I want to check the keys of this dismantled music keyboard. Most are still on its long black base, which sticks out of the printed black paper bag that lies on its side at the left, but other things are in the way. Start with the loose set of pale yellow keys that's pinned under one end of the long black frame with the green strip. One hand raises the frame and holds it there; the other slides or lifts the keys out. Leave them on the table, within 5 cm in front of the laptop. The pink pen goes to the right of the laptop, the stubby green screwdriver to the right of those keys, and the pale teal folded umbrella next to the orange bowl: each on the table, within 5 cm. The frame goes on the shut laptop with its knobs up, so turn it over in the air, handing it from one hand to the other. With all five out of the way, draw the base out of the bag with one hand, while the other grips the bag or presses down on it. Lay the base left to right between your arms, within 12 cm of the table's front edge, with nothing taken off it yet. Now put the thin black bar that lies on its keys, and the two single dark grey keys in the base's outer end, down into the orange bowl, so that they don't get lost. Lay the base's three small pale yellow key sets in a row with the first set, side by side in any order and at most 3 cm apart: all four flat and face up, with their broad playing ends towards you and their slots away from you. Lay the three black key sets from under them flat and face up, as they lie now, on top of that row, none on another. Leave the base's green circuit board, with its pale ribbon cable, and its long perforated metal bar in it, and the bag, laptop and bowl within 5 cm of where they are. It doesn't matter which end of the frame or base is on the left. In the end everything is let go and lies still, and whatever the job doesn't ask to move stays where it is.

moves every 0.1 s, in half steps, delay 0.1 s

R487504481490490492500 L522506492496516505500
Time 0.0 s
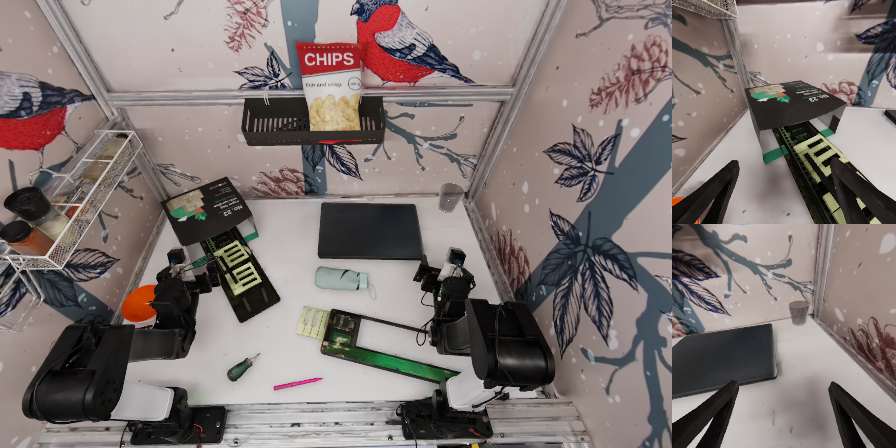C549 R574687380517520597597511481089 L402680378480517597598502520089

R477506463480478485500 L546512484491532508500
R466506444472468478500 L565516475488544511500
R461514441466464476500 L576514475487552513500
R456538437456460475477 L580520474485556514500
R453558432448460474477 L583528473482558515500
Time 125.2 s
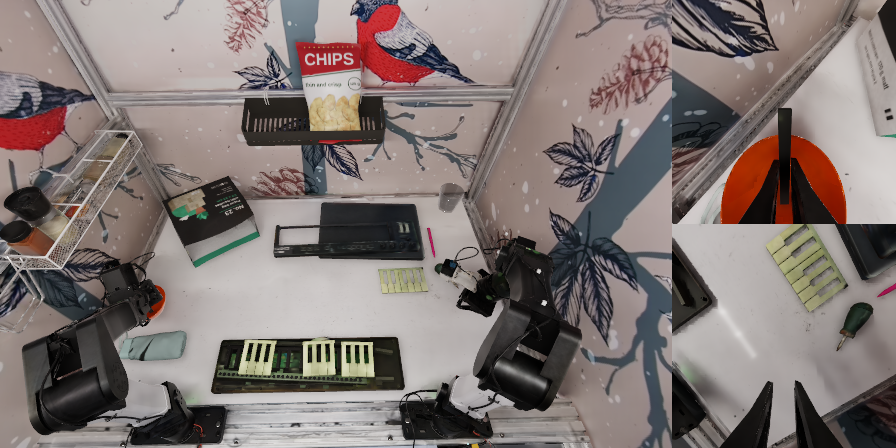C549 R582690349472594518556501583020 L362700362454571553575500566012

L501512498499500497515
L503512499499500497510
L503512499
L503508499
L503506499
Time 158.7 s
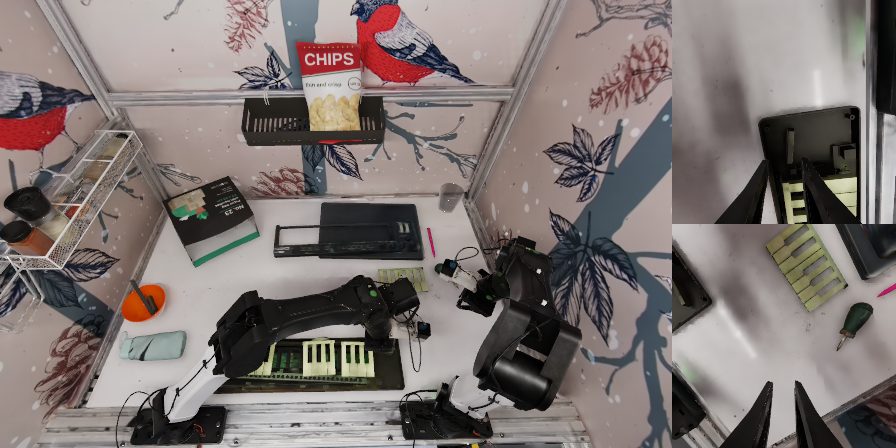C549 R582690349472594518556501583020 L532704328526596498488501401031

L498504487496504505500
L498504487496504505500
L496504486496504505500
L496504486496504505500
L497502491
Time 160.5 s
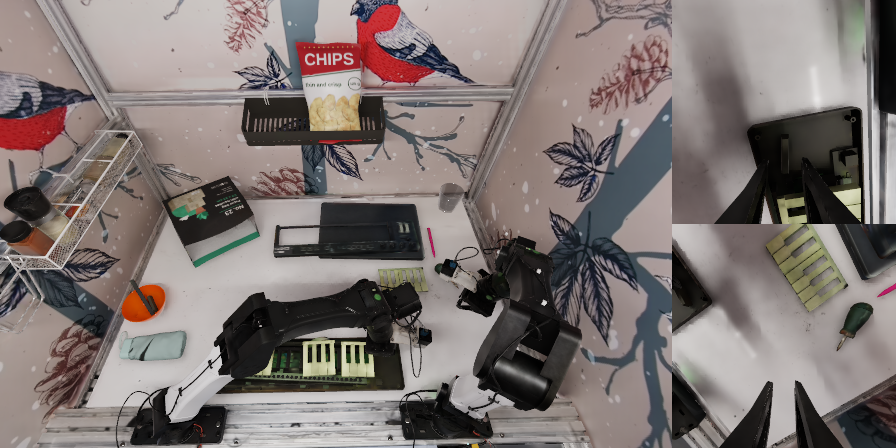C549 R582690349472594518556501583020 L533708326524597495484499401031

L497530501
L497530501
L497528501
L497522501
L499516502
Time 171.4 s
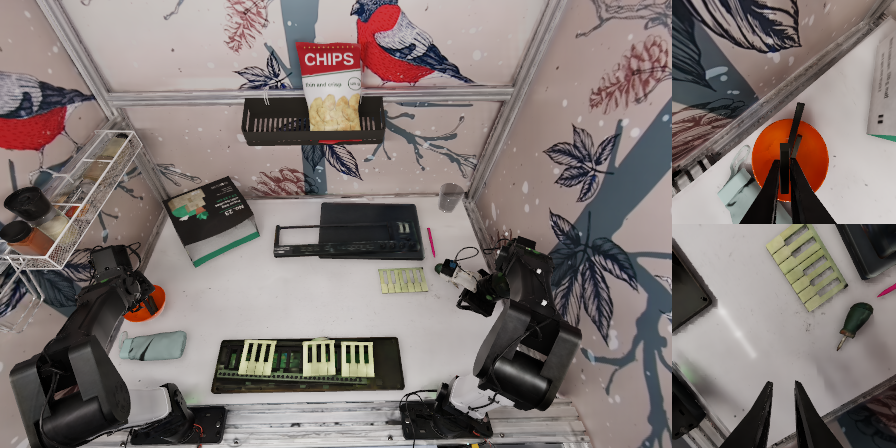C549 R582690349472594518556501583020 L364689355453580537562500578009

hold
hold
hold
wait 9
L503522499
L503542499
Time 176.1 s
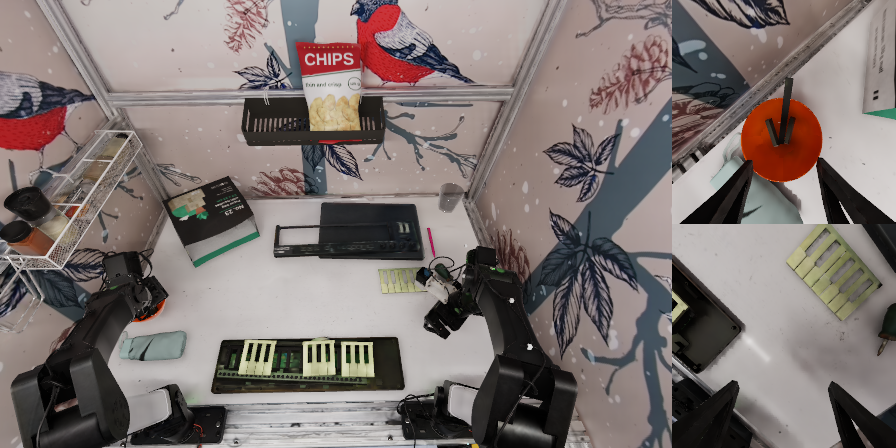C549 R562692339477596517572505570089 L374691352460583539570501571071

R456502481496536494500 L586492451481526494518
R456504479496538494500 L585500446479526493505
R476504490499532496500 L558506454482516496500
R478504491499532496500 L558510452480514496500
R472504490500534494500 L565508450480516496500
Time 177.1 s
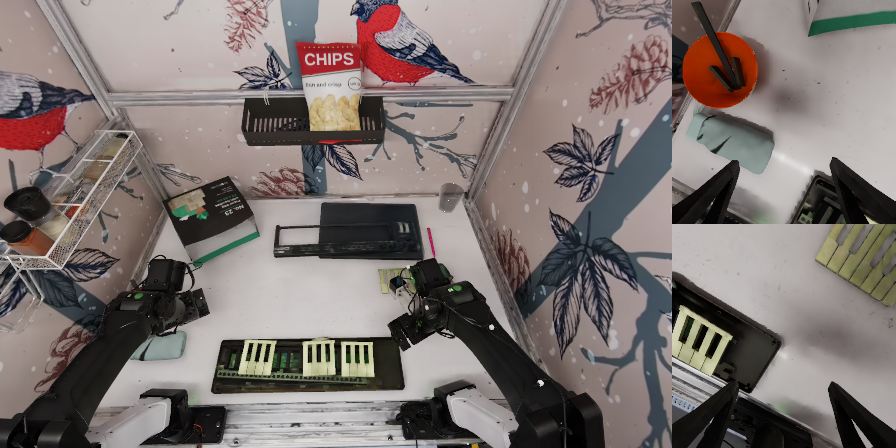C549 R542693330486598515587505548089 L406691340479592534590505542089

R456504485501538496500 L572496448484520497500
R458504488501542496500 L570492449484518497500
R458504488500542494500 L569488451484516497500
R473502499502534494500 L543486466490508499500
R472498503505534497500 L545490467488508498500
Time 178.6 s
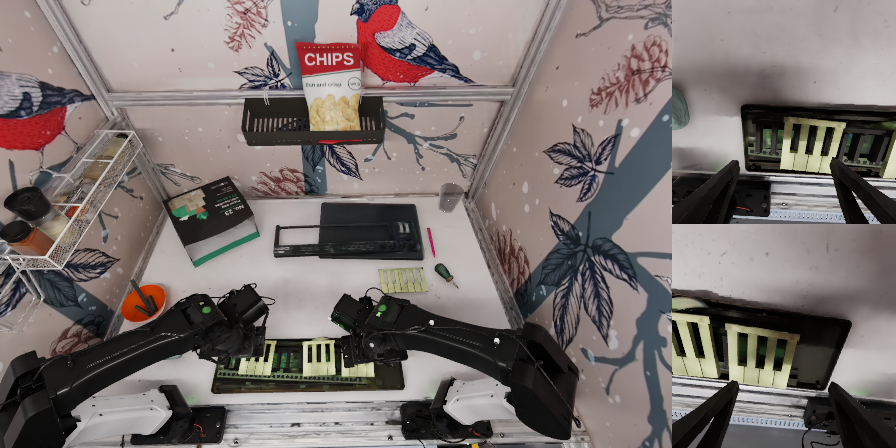C549 R519698317499600508599500510089 L442696323496598518600504505089

R470502513509518503500 L528512486495510496500
R472498516511514504500 L521512488494506498500
R472496516511512504500 L515512488494506498500
R475496517511510504500 L508512488496506501500
R478496516510510501500 L506512487495506503500
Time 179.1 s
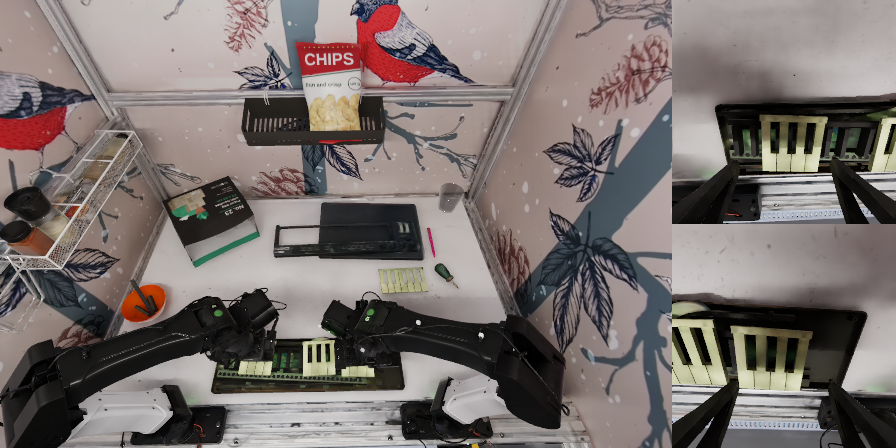C549 R516700316500600508600500503089 L448699322500599516600500500089

R478498516510508501500 L507512485495506503500
R478498516510508501500 L505512485495506503500
R482496517511506504500 L500508487495504503500
R485492518511504504500 L495506490
R487492519511504504500 L492504491
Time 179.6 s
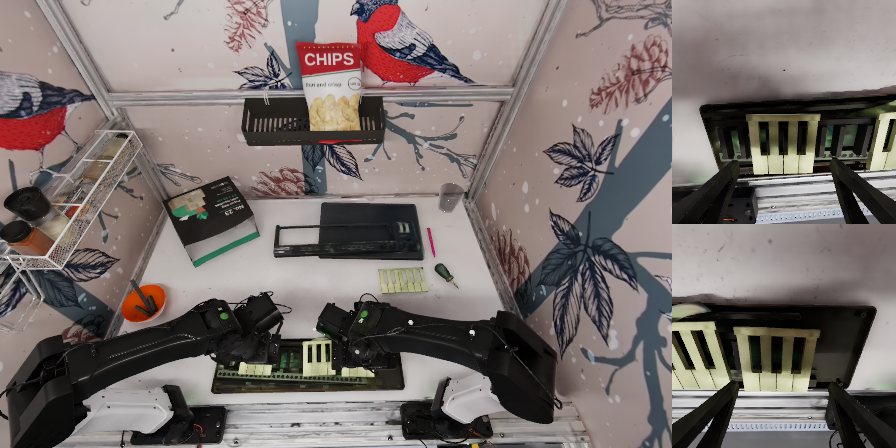C549 R515701316501600507600499500089 L450700321501599515600499497089

R488492517510502501500 L490502492
R488492517510502501500 L490502492
R491492516510502501500 L490502492496500505500
R494496511506500500500 L490502492
R498498506 L492502493
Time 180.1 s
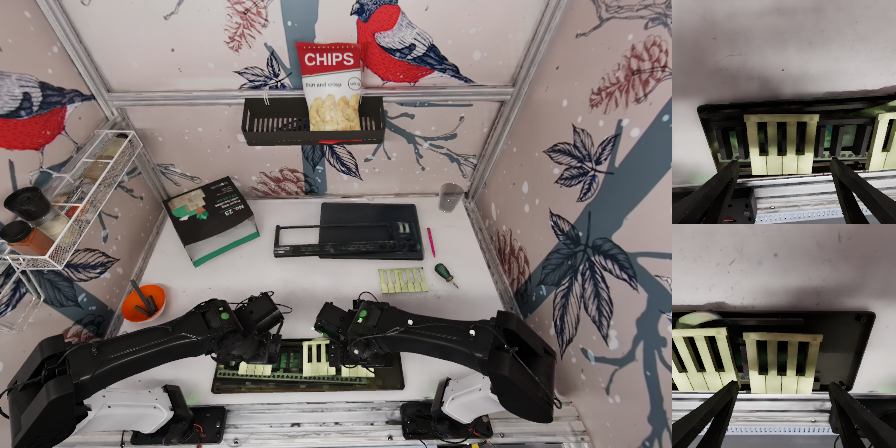C549 R513700318500599512600500499089 L450700321501599514600499497089

L491500495
L493500496
L497500497
hold
hold
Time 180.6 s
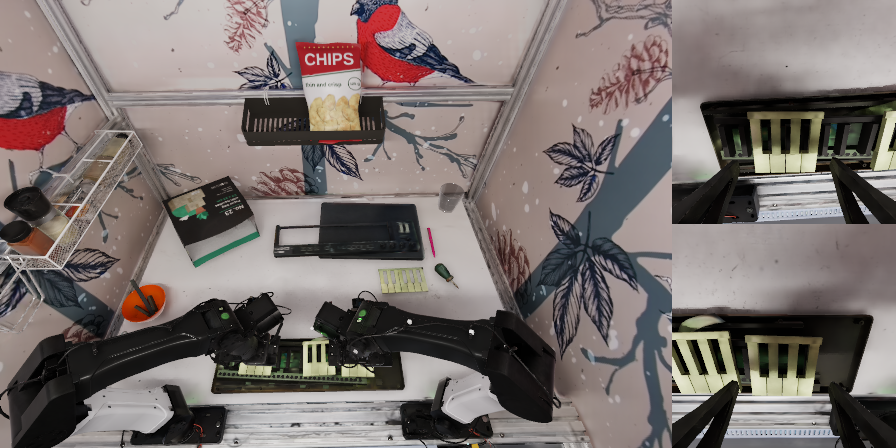C549 R513700318500599512600500499089 L449700320500599513600501497089

hold
R500506500 L502506501
R499512497500502500500 L502512501
R499518497 L504516501
R499522497 L507518504
R503526497 L510516508
R508526496 L512512508
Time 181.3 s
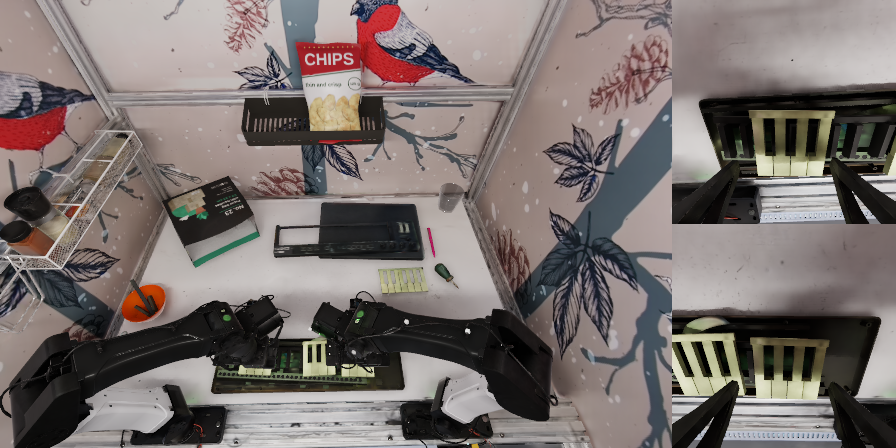C549 R511701318499599513600501499089 L448703319498599512600502497089

R510520495 L512506508
R510514495 L510502508
R511512493 L509500505
R513512494 L509500505
R513512494 L505500504
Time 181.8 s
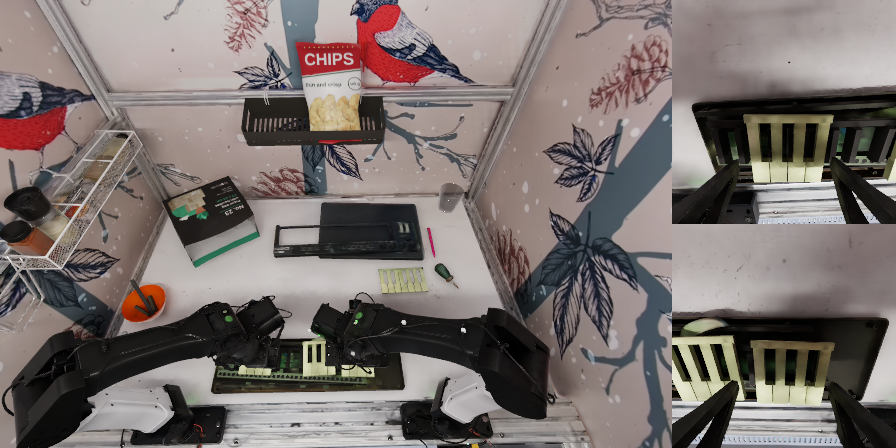C549 R511703318499599513600501499089 L449704320499599513600502497089

R510510495 L504500501
R507506498
hold
hold
hold
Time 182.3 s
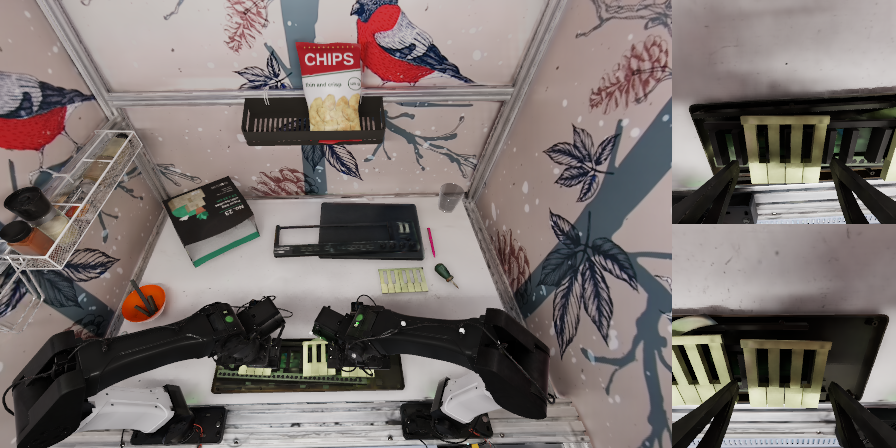C549 R512704317500599512600500498089 L450704320499599513600501497089

R500504500 L500506500
R500512500 L500512500
R500516500 L500516500
R500518500 L501518503
R499512502 L503512503
R497506501 L503506503
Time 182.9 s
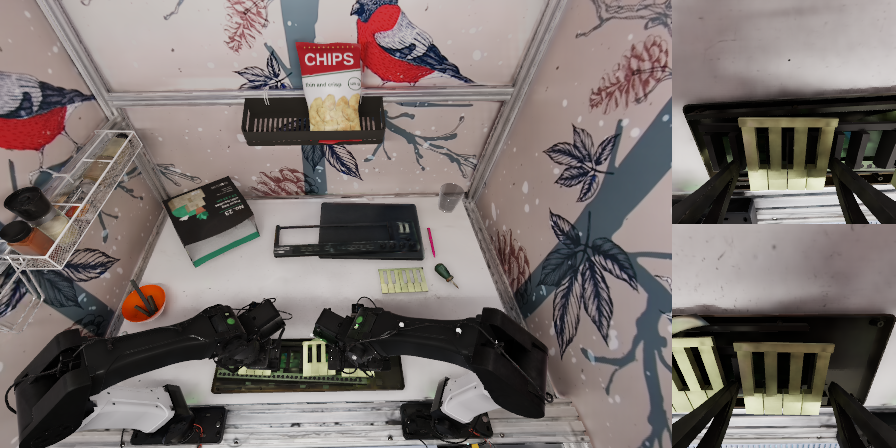C549 R513707317501599512600500498089 L449707319499599513600502497089

R497502503 L503502503
hold
hold
hold
hold
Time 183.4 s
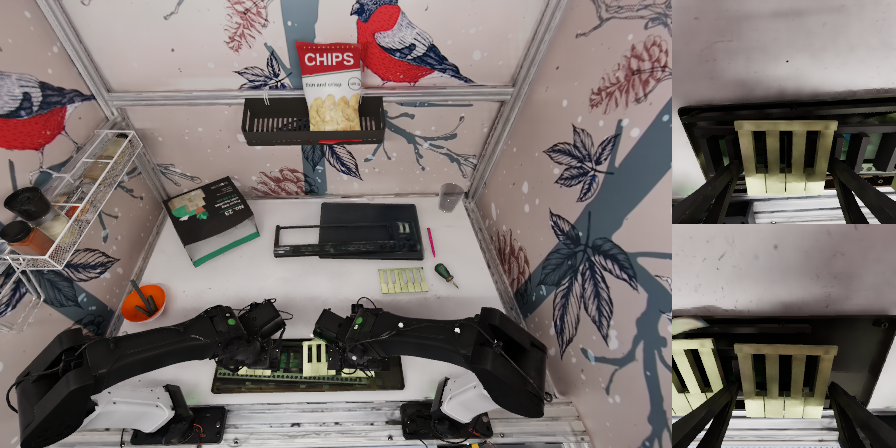C549 R513707317500599512600500498089 L450707320500599513600501497089

hold
hold
hold
R500500500500500500484 L500500500500498500483
R500500500500500500484 L500500500500498500483
R500500500500500500490 L500500500500498500491
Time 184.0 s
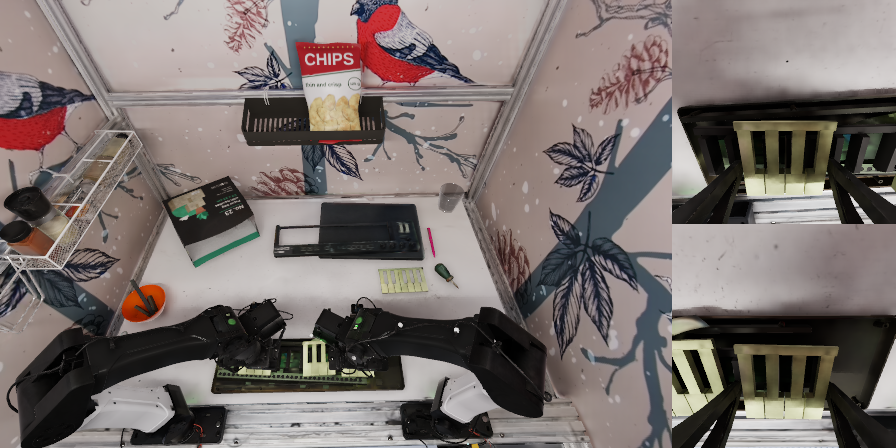C549 R512707318500599512600500498080 L450707320499599513600501497080

R501500498500500500493 L500500500500500500493
R500500500500500500493 L500500500500500500493
R500500500500500500493 L500500500500500500493
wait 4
R500474500 L500472500
R500446500 L500444500
R504434527 L510432527
R502430556 L520430555503498497490
R506448551 L514454547
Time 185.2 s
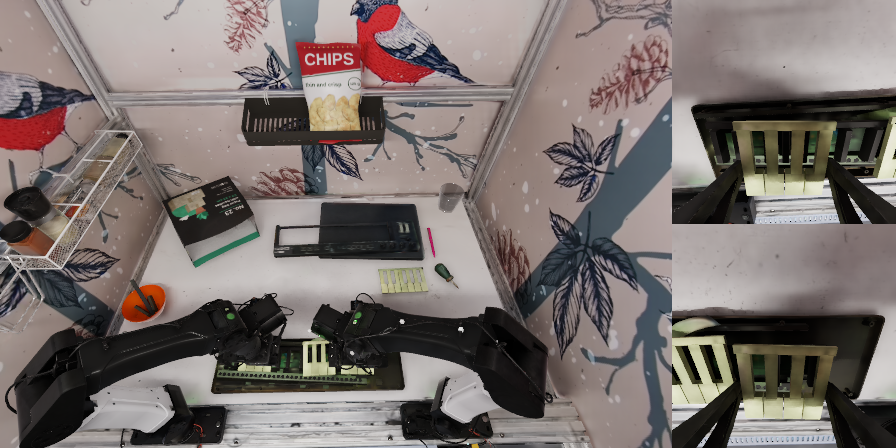C549 R513700323500599513600501495080 L452699325501599514600499500080

R509472554500494500490 L512482553
R509492560498488499490 L516496558497502503490
R506500578498488499490 L526498580
R497496565499490504490 L526494568
R489494566500486506490 L530492569506504496490
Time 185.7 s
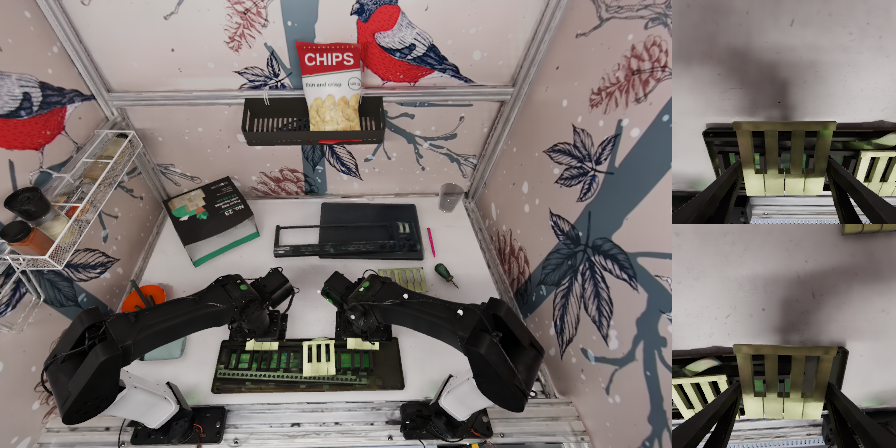C549 R517700335504599511600496494080 L455700335497599511600503502079

R486492573501486509490 L532492576506504496490
R488494587501488509490 L537494592504502495490
R487494570501490509490 L528494573504502495490
R485494571501488509490 L528492573504504495490
R485494575501488509490 L530492573503504497490
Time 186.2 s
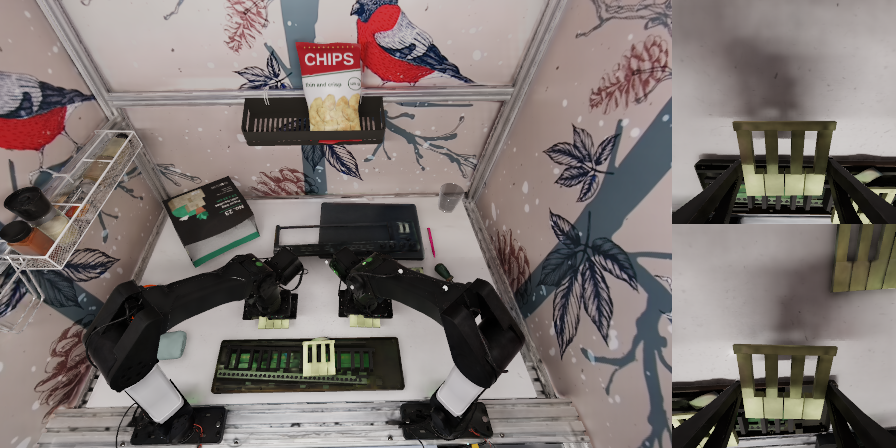C549 R518701349503599511600497497080 L460701349498599512600502503080

R487496589501488509490 L533496589
R492496569502490507490 L523498569
R489498570502490507490 L518500565501502498490
R490500575502490507490 L521500568
R491504590501490509490 L528502585503500499490
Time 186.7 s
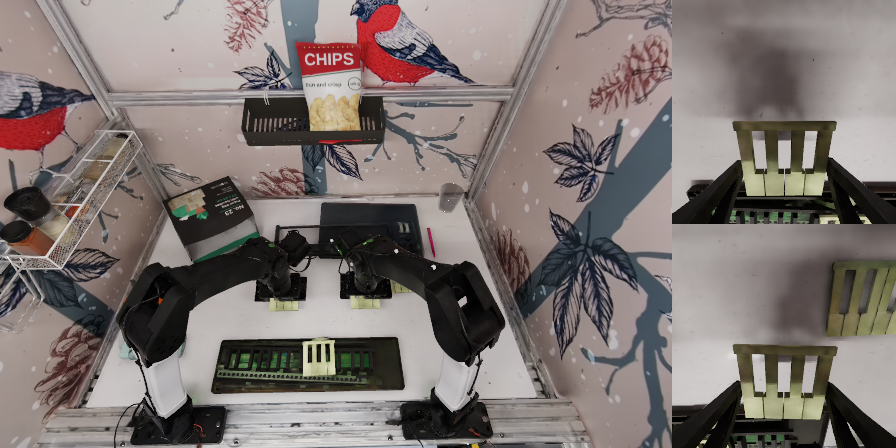C549 R519702362503599511600497500080 L465703362498599512600502504080

R494502570502492507490 L520502566
R492510556502490507490 L515514551
R489518545502490507490 L508520540
R485524546502490507490 L509526543
R485524544501492509490 L509524541501502498490
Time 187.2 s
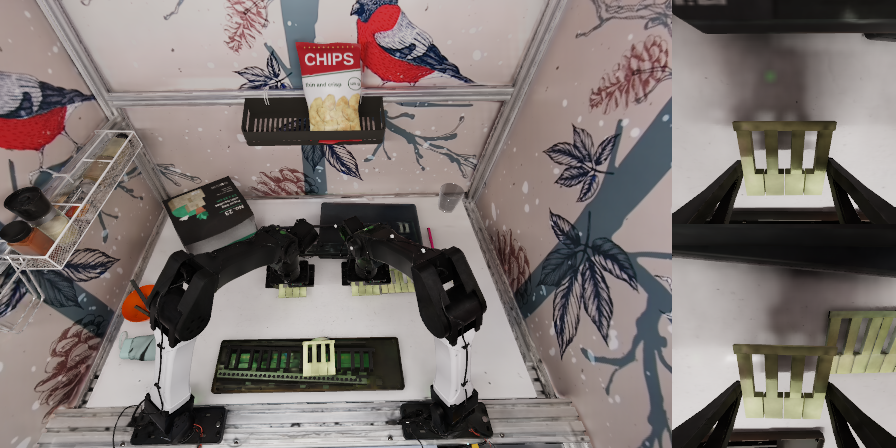C549 R521708373503599510600496502080 L468709373497599511600503505080

R487512540503494509490 L509514535
R484508530505496510490 L509508528
R482506523506496508490 L509506522506502496490
R482510517504496508490 L506510519
R483514513502496507490 L505514516
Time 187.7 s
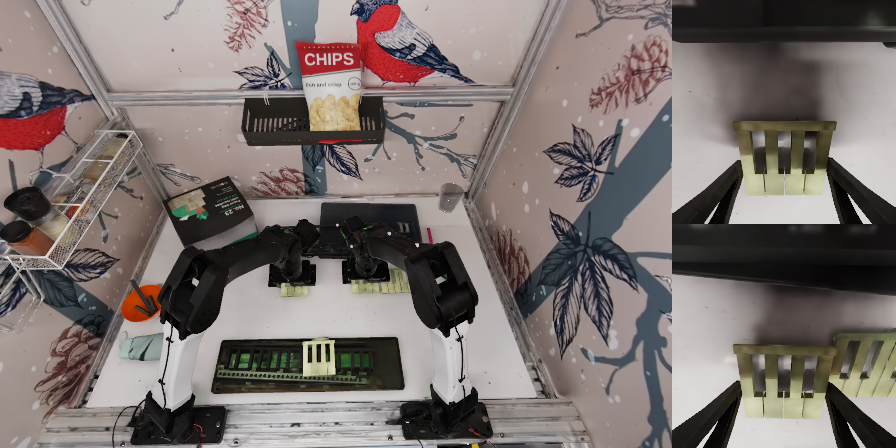C549 R521711376502599511600497502080 L469711375498599512600502506080

R486516510502496507490 L503520511
R487516508502496507490 L499524508
R488516504502496507490 L498522506
R489514503500498506490 L498516506
R489510501498498506490 L498508506
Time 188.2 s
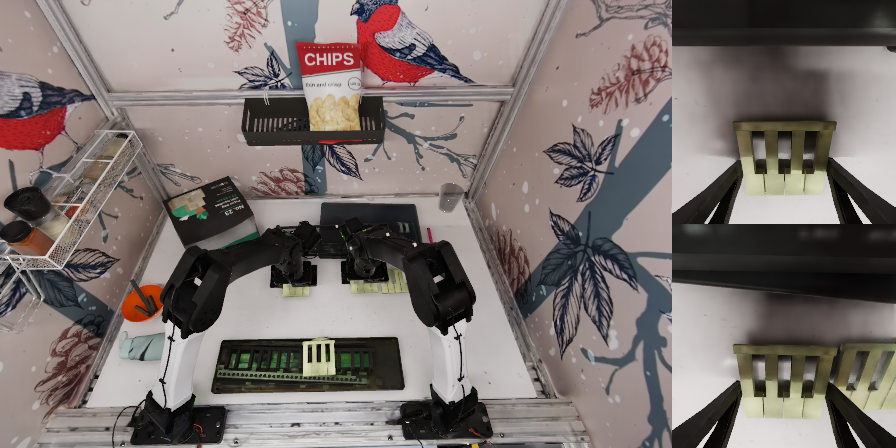C549 R521713377502599512600498503080 L469714376498599513600501506080

R489506503498498506490 L498506506
R489504503498498506490 L498504506
R489504503500498506490 L498504506
R491502503500498506490 L497506503
R492500504 L499504504
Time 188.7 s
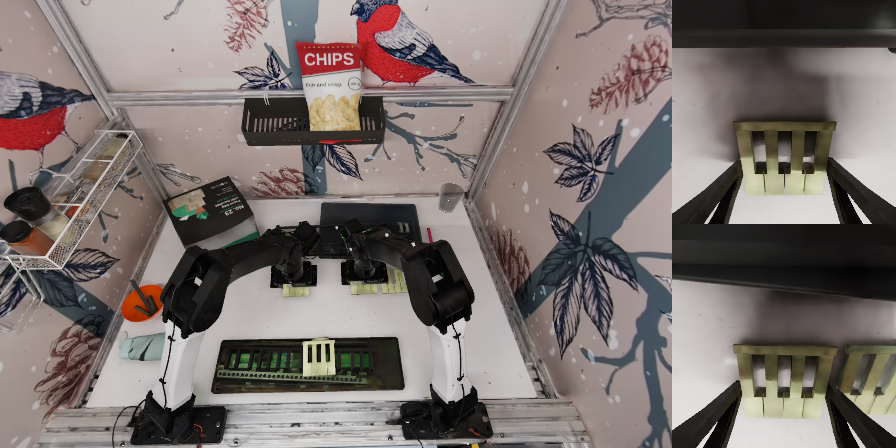C549 R520714378501599512600499503080 L469715376498599513600501505080

R496500501
hold
R502500501500500500504
R502500501500500500490
R502500501501500498493
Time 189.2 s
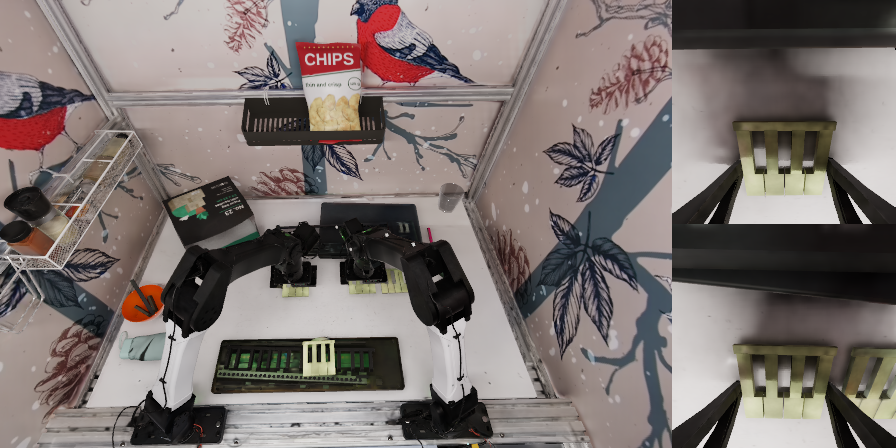C549 R519714378499599512600500504080 L469715377498599513600501505080

R502500501501500498493
R500500500500500500493
R501500498500500500514 L502498501500500500514
R500500500500500500510 L502498501500500500511
R500500500500500500508 L502498501500500500508
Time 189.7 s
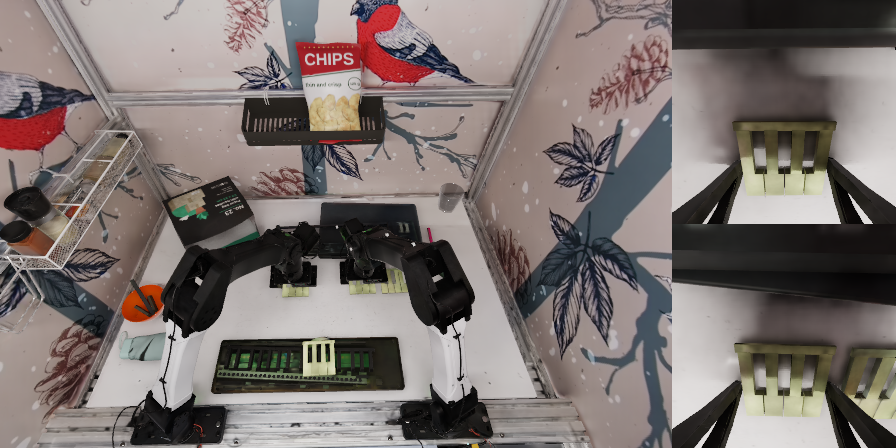C549 R519714378499599512600500504088 L469715377498599513600501505089

hold
hold
hold
L500472500
L500448500
R501474498 L487428489502508501500
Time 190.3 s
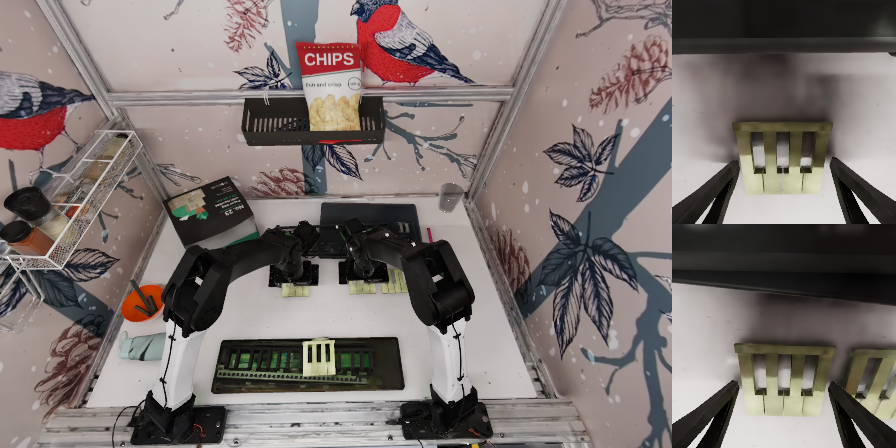C549 R519714378499599512600500504089 L470713377499599513600501505089

R501448498 L472418478503514499500
R495424490 L449426458505528497500
R489402484 L431436447508536496500
R489412484 L443458456508532496500
R479416463 L456470468510532495500
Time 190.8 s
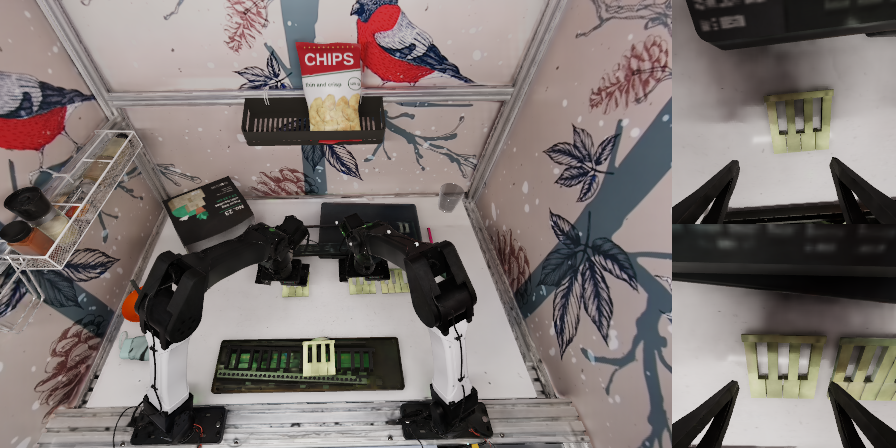C549 R519707377500599511600500504089 L460703370500599513600501491089

R468426445 L464474475511534493500
R465430429 L458476467511536493500
R464442418 L454468468513538492500
R470456412 L456466468515538492500
R473468411501506498500 L458468469513540492500
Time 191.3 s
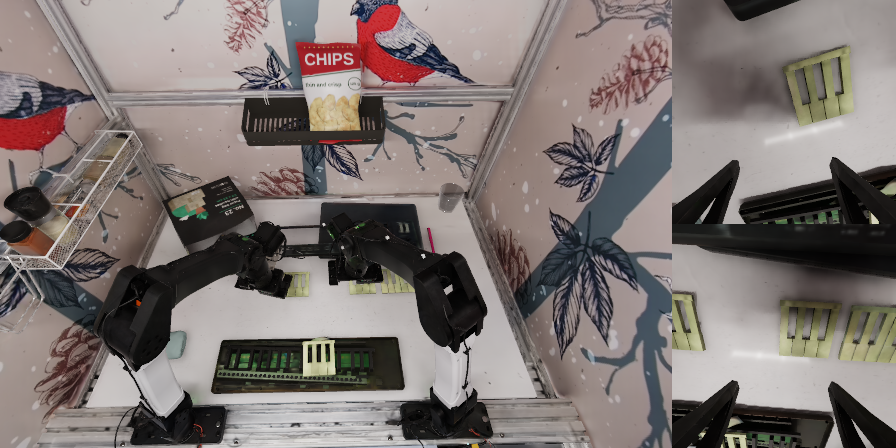C549 R510697363497599511600502507089 L450700363506599516595499470089

R472476413501508496500 L458472467513540492500
R471478417503508497500 L457474465513540492500
R472478419505510497500 L458476463513540494500
R474480420504510499500 L458476463513540494500
R473480422504510499500 L458476463513542494500
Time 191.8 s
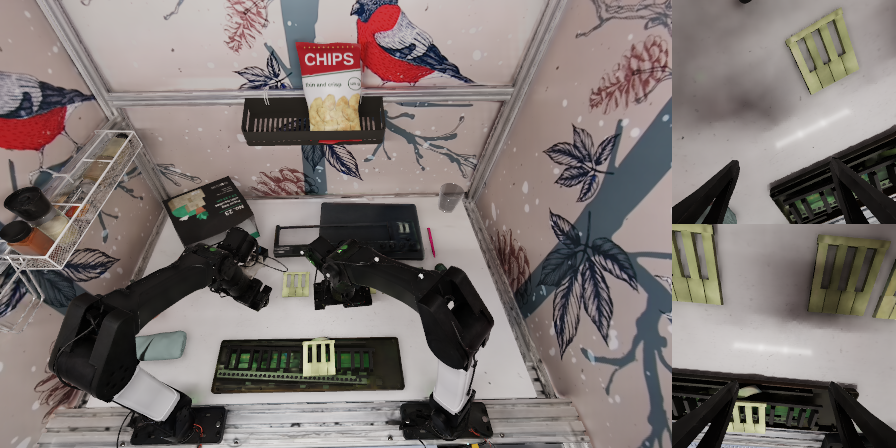C549 R501696346498600509600501509089 L440696356513597519587498451089

R473482423506510500500 L457480458511542493500
R473488423506510500500 L458480454509542492500
R475492422506510500500 L460482451509542492500
R477494431506512500500 L464484450506542494500
R484490454506512500500 L478490459504534495500
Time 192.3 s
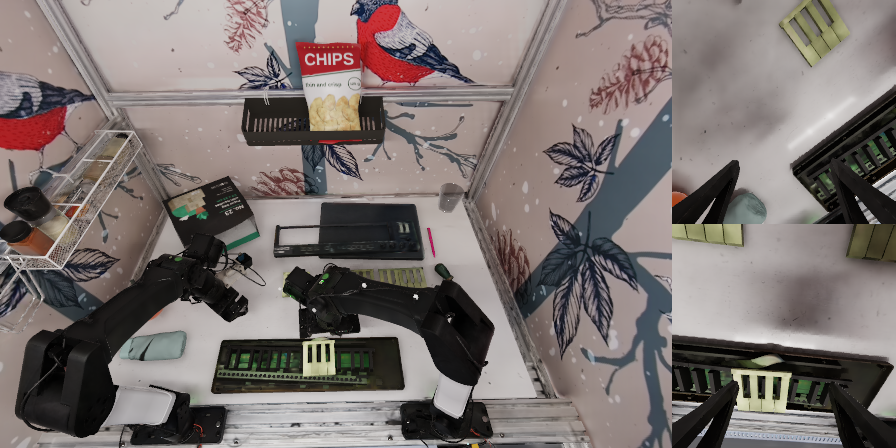C549 R494697330499600509600500510089 L430692350519596521577499436089

R488494466508512501500 L485492463504532495500
R492500474508512501500 L487496464504528495500
R492504472506508500500 L484494465504524495500
R493506477506508500500 L489492469504520493500
R495504484506508500500 L494494473503518492500
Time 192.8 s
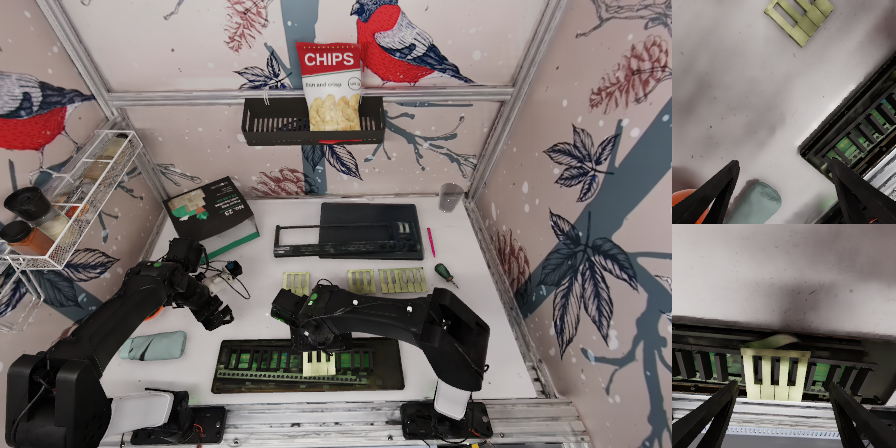C549 R490699322499600509600501507089 L425690346523595520567500425089

R496506486506506500500 L496496473502516494500
R497506489506506500500 L497498476502514494500
R499506489505504497500 L499498477502512494500
R499506489505504497500 L499498477502512494500
R499506489505504497500 L499496478502510494500
